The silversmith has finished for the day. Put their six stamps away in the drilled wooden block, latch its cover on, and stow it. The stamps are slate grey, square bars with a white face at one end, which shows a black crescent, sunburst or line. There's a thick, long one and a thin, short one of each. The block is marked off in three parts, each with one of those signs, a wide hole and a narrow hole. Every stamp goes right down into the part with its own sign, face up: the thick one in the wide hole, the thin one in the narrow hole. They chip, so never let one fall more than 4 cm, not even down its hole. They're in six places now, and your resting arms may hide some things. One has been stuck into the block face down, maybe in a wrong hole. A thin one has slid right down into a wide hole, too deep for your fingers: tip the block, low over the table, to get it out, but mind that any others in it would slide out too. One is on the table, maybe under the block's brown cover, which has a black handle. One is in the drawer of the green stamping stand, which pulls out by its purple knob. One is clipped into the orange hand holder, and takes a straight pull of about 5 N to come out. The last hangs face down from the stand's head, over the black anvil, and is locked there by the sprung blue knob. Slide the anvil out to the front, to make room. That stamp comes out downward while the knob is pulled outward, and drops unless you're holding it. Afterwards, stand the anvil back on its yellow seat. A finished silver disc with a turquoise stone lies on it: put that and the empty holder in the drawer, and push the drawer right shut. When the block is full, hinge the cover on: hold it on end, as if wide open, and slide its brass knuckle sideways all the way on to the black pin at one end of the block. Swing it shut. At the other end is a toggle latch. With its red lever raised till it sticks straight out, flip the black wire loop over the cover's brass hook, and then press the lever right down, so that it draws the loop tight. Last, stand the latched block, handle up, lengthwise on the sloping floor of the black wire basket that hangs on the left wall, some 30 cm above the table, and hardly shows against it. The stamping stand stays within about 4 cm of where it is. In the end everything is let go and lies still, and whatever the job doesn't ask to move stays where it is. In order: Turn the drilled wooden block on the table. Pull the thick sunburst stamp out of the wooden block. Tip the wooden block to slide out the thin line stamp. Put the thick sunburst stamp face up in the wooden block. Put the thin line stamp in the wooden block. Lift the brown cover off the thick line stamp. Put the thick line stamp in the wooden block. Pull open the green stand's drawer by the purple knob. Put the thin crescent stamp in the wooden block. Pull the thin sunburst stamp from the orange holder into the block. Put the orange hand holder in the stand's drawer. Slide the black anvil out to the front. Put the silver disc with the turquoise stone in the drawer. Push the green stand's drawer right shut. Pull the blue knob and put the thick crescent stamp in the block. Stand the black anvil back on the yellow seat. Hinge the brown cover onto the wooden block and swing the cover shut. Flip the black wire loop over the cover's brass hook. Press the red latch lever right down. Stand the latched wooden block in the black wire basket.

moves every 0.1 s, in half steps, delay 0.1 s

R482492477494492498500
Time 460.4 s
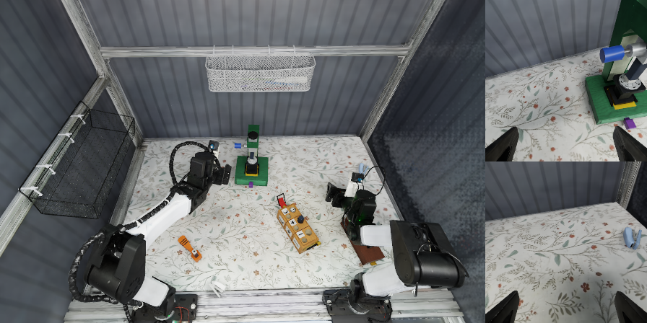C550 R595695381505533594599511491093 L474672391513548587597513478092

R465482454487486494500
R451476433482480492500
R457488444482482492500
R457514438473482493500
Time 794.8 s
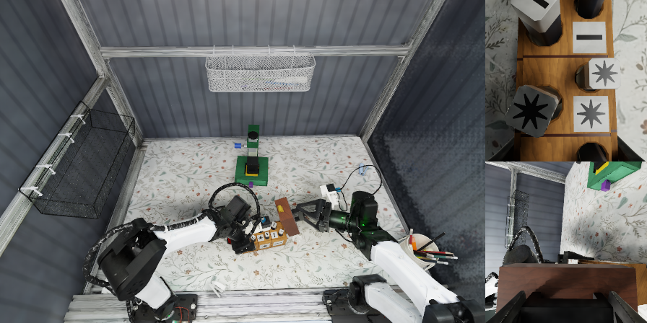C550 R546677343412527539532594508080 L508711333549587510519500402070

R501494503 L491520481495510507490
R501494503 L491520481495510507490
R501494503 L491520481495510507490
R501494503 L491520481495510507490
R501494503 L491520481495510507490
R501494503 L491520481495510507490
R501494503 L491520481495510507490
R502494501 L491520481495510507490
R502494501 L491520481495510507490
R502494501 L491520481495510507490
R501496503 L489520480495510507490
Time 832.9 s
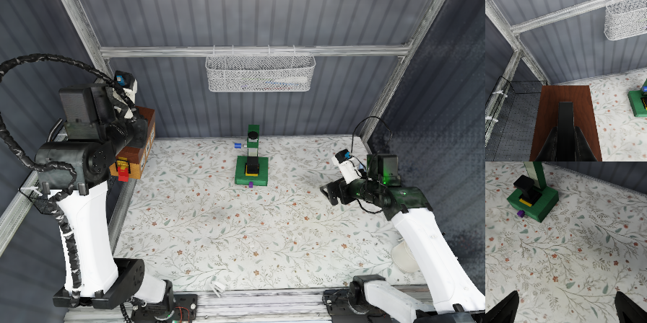C550 R572661359469570564590500544093 L434594364488543589596528500014

L501494522
L503500519
L502506516
L501508513
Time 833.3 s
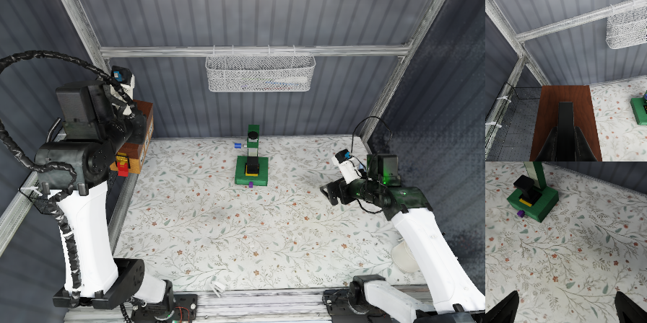C550 R572661359469570564590500544093 L434591365487539591596528501014

L502508512
L502504510
L502498505
L501492503
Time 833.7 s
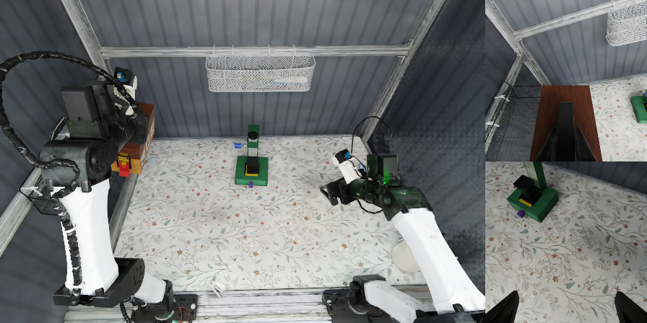C550 R572661359469570564590500544093 L434593366487541590596528501014

L500492500
L502492501
L500490500
L500490500
L500492500
L503492499
L500492500
L500492500
L470492500
L441492501
L436490501
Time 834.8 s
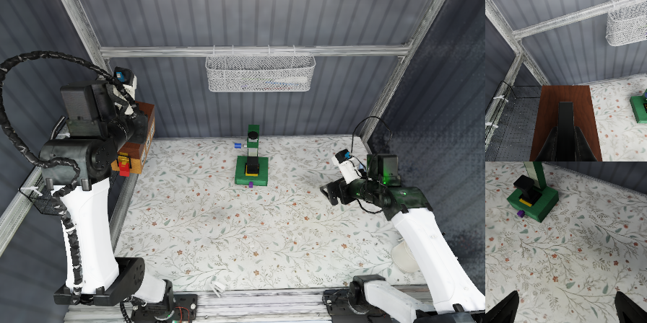C550 R572661359469570564590500544093 L432593366487541590596527501014

L434496502503506503490
L443502506503512503490
L465506511502518501490
L459504515501518503490
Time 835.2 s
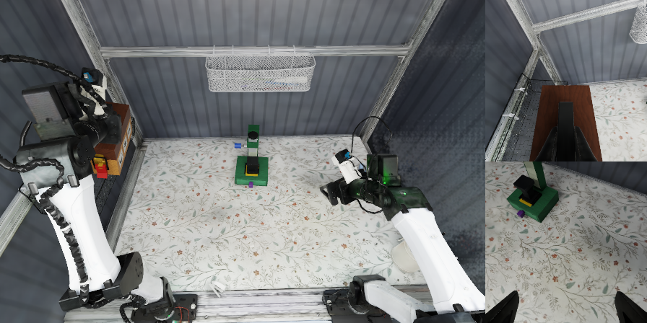C550 R572661359469570564590500544093 L416593365481541589596527508014

L460498513501518503490
L461494516504520502490
L481494509504518502490
L494498504502518501490
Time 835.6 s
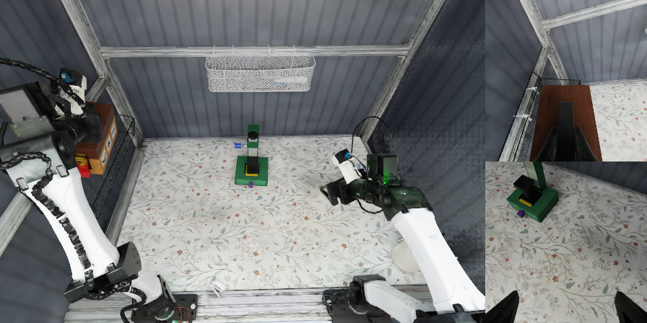C550 R572661359469570564590500544093 L404594367480541589596528509014

L501496503504518502490
L501496503504520500490
L497500503503516499490
L495502507502514501490
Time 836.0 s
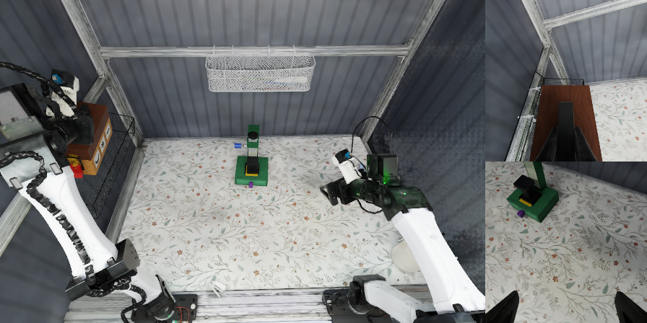C550 R572661359469570564590500544093 L401594366482541589596528507014

L499502508502514501490
L503500508503516499490
L502496505504514500490
L502496505504514500490
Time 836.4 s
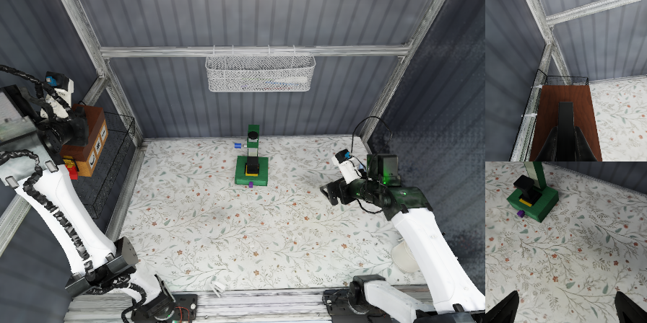C550 R572661359469570564590500544093 L398596367482542589596528506014

L508494506504514500490
L512494507504514500490
L517494507504514500490
L519492506504514500490
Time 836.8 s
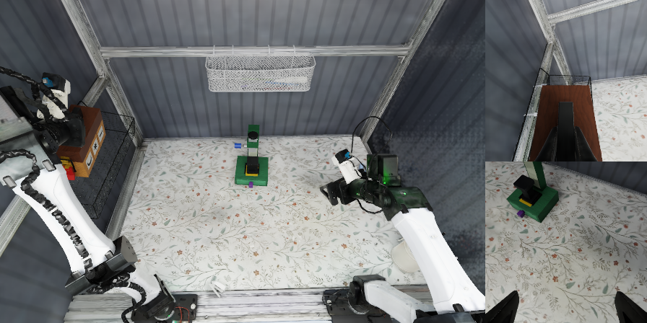C550 R572661359469570564590500544093 L396596366482542589596528506014

L519490506504514500490
L517492505504514500490
L515492505504512500490
L513494501503508499490
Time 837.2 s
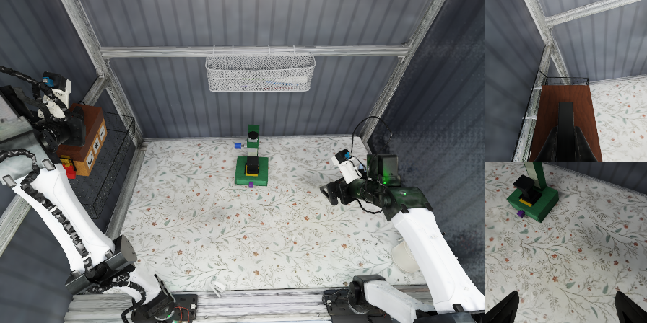C550 R572661359469570564590500544093 L397596367485541590596528503014

L509496500
L504496500
hold
hold
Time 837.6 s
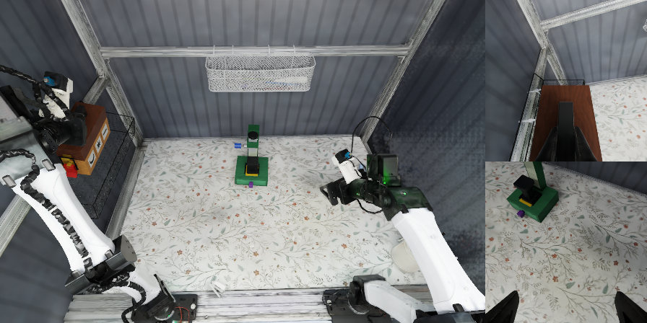C550 R572661359469570564590500544093 L398595367488540591596527501014

hold
hold
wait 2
L493530501496498500490
L486558503494498499490
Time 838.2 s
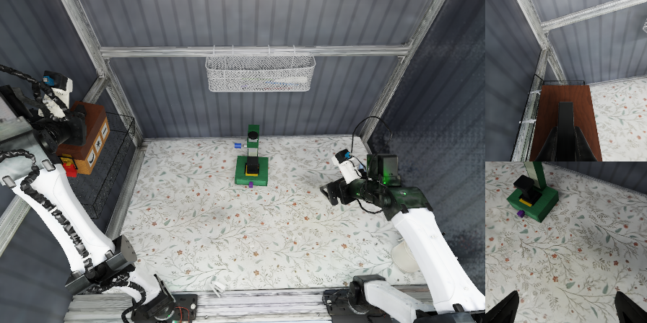C550 R572661359469570564590500544093 L398595367488540591596528501014

L480582500491498500490
L480582496490496502490
L482560492499496506490
L484540491504496511490
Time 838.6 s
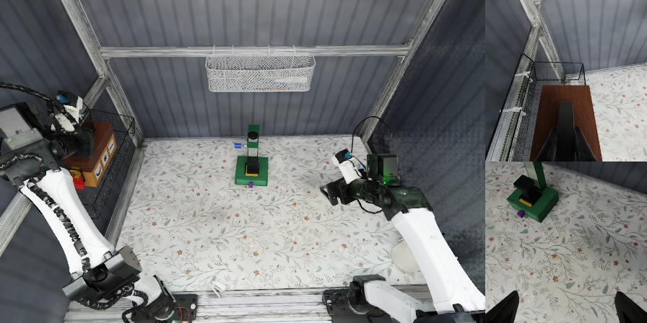C550 R572661359469570564590500544093 L395612369489550586597523499014

L490512487508498512490
L490506487510498511490
L492506488509498510490
L496514485508500508490
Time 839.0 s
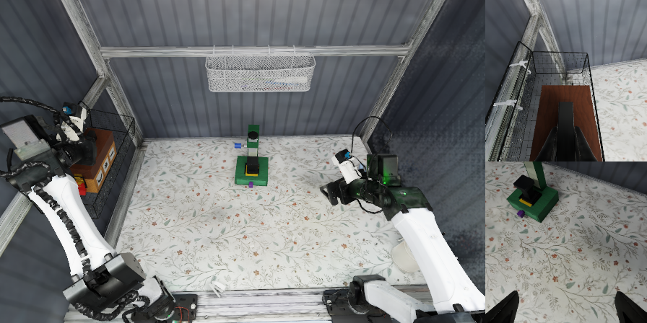C550 R572661359469570564590500544093 L392619369487549586597525500014

L501512487505500504490
L503508488505502504490
L507502488505502504490
L508500486507502505490
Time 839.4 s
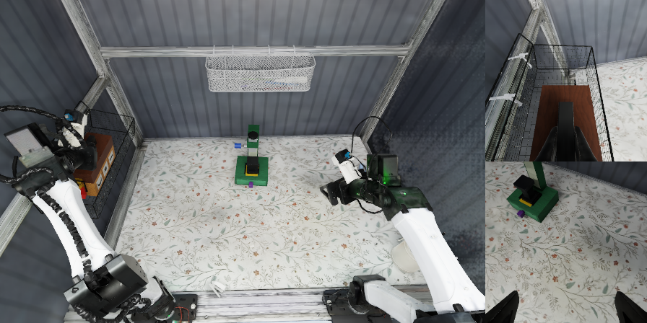C550 R572661359469570564590500544093 L390623369486549586596526501014

L508504486506502502490
L508508486
L506512487
L506512487
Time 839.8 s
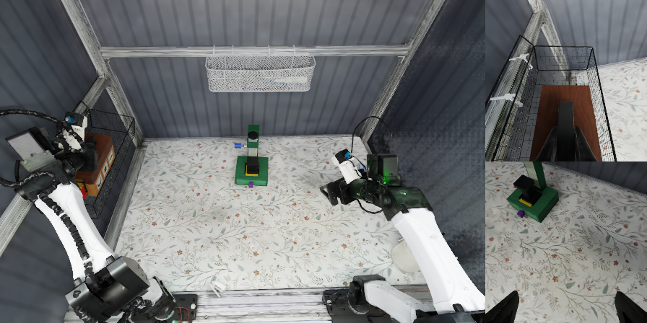C550 R572661359469570564590500544093 L390624369486546588596528501014

L506510487
L506510485
L508510486
L506510485
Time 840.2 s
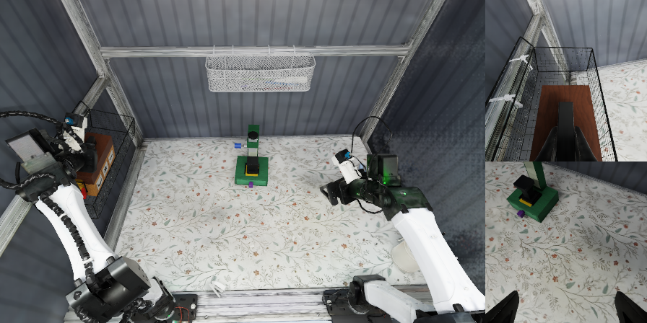C550 R572661359469570564590500544093 L389624369486545588596528501014

L506510485
L506510487
L505510489
L503510493
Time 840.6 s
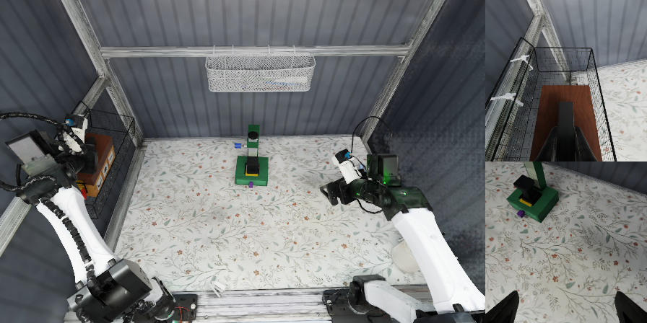C550 R572661359469570564590500544093 L390624368486544589596529501014

L502510494
L502510494
L503510497
L503510497
L503508499
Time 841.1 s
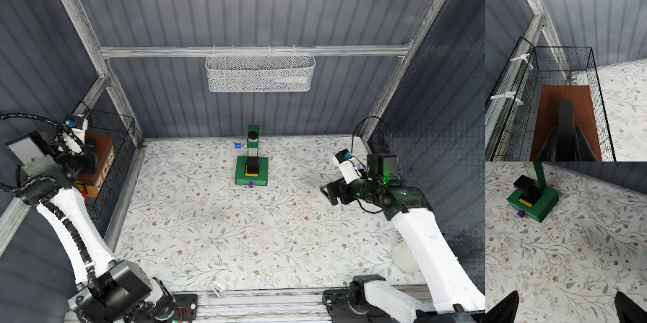C550 R572661359469570564590500544093 L390624368486545588596529501014

L501508498
L501508498
L501508498
L500508500
L500506500
L500506500
L500506500
L500506500
L500506500
L500506500
L500506500
L500508500
L498510499
L498510499
L498512499
L498512499498500499525
L498510499498500499525
L497512501497500497521
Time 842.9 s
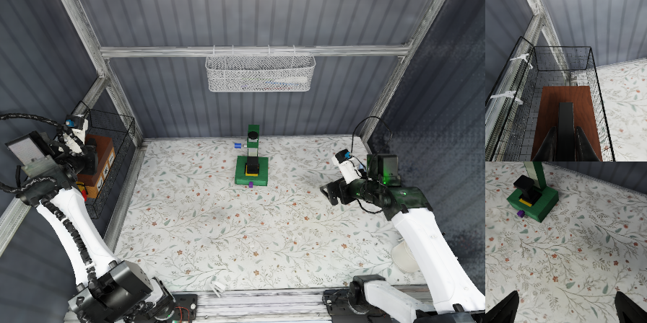C550 R572661359469570564590500544093 L390624367486545588596529501017

L497532501491498492500
L496544505488498488500
L496544505488498488500
L496542505488498488500
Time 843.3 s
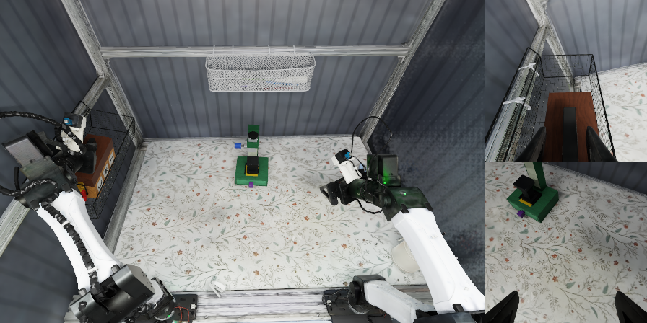C550 R572661359469570564590500544093 L391620367484540590594533502038

L497534501490498489500
L500520500494498493500
L510482478
L515450461
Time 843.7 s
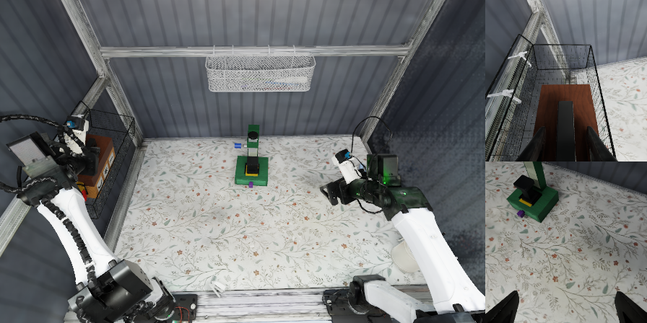C550 R572661359469570564590500544093 L390625367486545588596529500038

L533422449503500503500
L552404444507504505500
L567428457503506503500
L567452470502506501500
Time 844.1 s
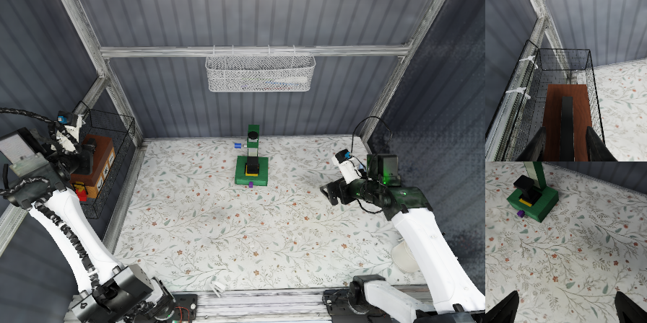C550 R572661359469570564590500544093 L393616361484545588596529502038

L562472483
L549482488
L533478488
L526474490504496502500
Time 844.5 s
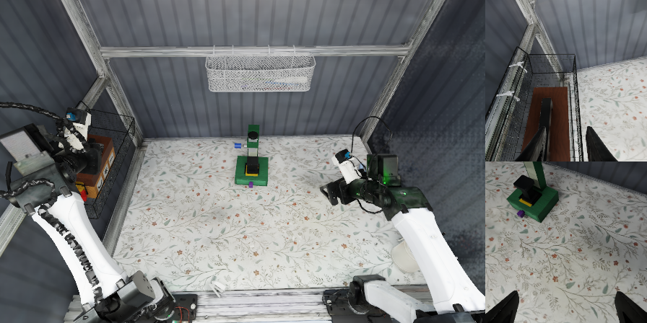C550 R572661359469570564590500544093 L402614360488547588596528498038

L524470489505496504500
L524468491507498505500
L523468488507498505500
L523468488507498505500
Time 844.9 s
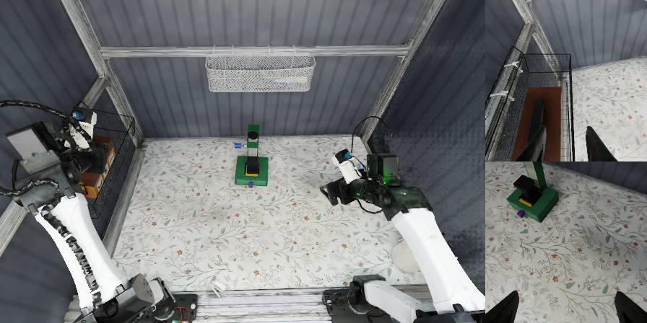C550 R572661359469570564590500544093 L405613360488548587596527498038

L517470490507498505500
L513472490508498506500
L507474490509498504500
L506474492509498504500
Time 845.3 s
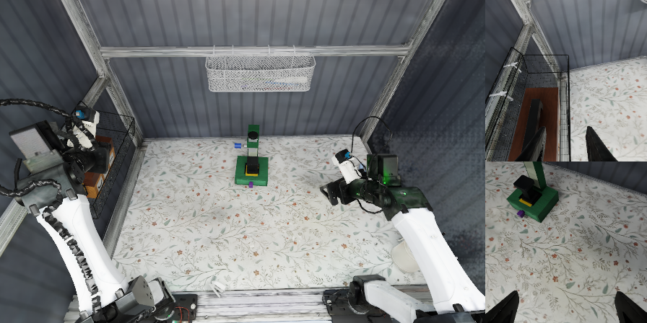C550 R572661359469570564590500544093 L406613359488548587596527499038

L505476493507500503500
L504478495507500505500
L503480497507500505500
L503480497505500504500
L503482497505500504500
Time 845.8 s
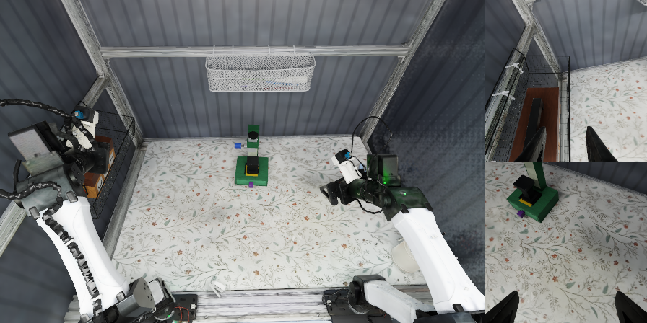C550 R572661359469570564590500544093 L407611358487547587596528500038

L502488501
hold
hold
L499502502
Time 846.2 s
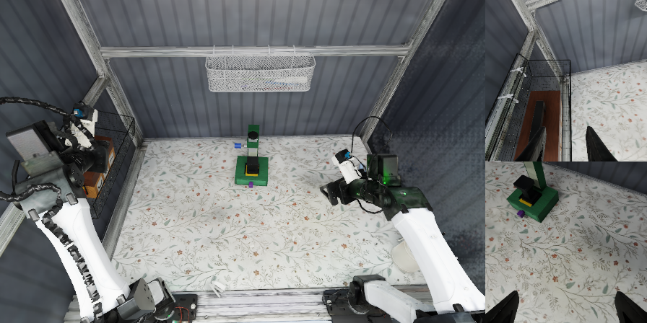C550 R572661359469570564590500544093 L407609358486545588596529500038

L499504502
L499504502
hold
hold
